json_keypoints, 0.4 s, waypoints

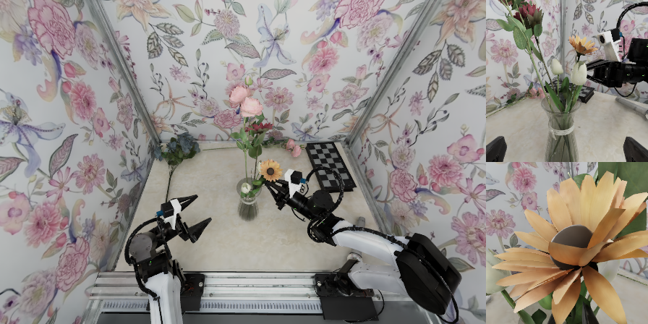R 277 -30 280, 60 79 11, 80 -59 -11, 16. L 171 199 285, 57 -82 10, -82 -57 1, 95. Camera -128 62 882, 64 0 -77, 0 -100 0
{"right": {"points": [204.4, -124.6, 266.4, 262.4, -19.1, 281.7, 291.3, -40.7, 277.8]}, "left": {"points": [102.7, 297.0, 272.3, 123.6, 166.3, 285.2, 217.9, 231.5, 284.0]}}

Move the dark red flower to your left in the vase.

{"right": {"points": [171.6, -169.3, 259.8, 226.9, -61.5, 266.5, 256.4, -82.5, 262.8]}, "left": {"points": [102.7, 296.9, 272.0, 123.6, 166.2, 284.9, 217.8, 231.4, 283.7]}}
